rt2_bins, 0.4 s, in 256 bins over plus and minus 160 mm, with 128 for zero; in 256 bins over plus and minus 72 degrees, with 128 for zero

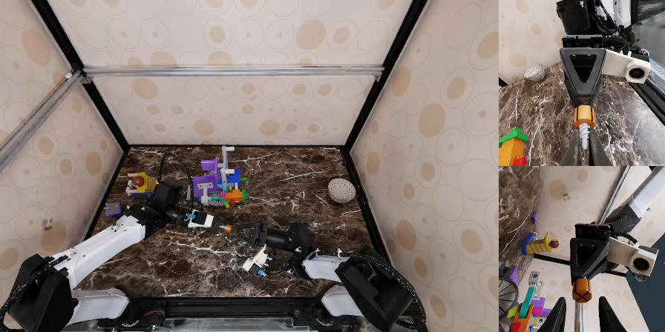R 192 -25 211, 18 98 10, -33 -4 94, 33. L 204 27 213, -11 -93 -34, -92 23 -32, 9. Camera -109 -58 888, 64 -1 -77, 0 -100 1

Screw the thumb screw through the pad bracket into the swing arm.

0 129 138 129 128 128 128 164 128 128 128 128 128 128 247
